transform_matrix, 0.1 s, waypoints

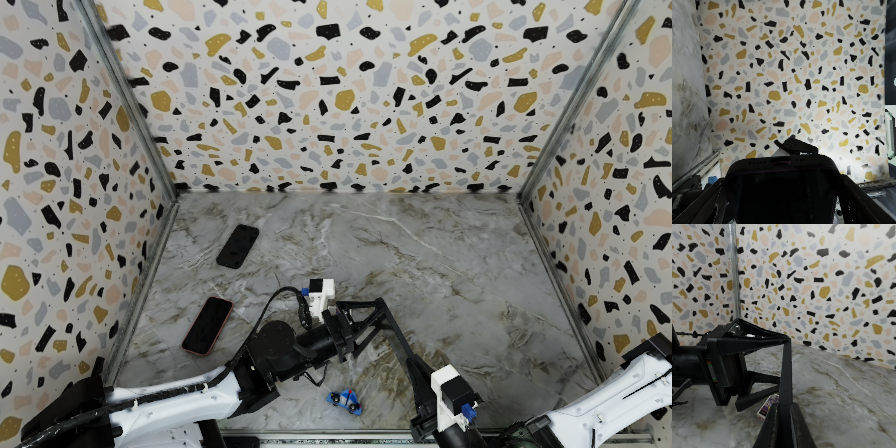R 72 -70 312, 91 41 1, 41 -91 7, 9. L 169 -19 279, 41 -91 11, -8 8 99, 74. Camera -138 62 889, 65 -1 -76, 0 -100 1
right matrix: -0.044 0.408 0.912 0.072 0.062 -0.910 0.410 -0.070 0.997 0.075 0.015 0.312; gripper: 0.009
left matrix: 0.910 -0.078 0.407 0.169 0.413 0.083 -0.907 -0.019 0.037 0.994 0.107 0.279; gripper: 0.074

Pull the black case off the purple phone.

right matrix: -0.046 0.456 0.889 0.062 0.072 -0.886 0.458 -0.061 0.996 0.085 0.008 0.307; gripper: 0.000
left matrix: 0.909 -0.079 0.410 0.173 0.415 0.065 -0.907 -0.025 0.045 0.995 0.092 0.278; gripper: 0.065
